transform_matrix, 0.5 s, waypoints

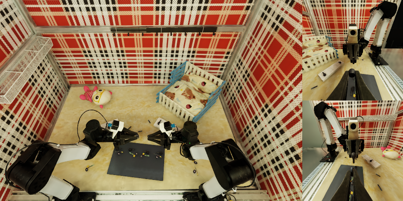R 231 -53 189, -2 100 0, 100 2 -2, 4. L 234 23 200, 0 -100 -1, -100 0 1, 14. Camera -118 -56 885, 64 0 -77, 0 -100 0
right matrix: 0.018 1.000 -0.023 0.231 0.000 0.023 1.000 -0.053 1.000 -0.018 0.001 0.189; gripper: 0.004
left matrix: 0.006 -1.000 0.004 0.234 -0.006 -0.004 -1.000 0.023 1.000 0.006 -0.006 0.200; gripper: 0.014

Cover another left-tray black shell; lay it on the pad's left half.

right matrix: 0.015 1.000 -0.017 0.231 0.001 0.017 1.000 -0.053 1.000 -0.015 -0.001 0.191; gripper: 0.000
left matrix: 0.008 -1.000 0.007 0.234 -0.006 -0.007 -1.000 0.024 1.000 0.008 -0.007 0.199; gripper: 0.009
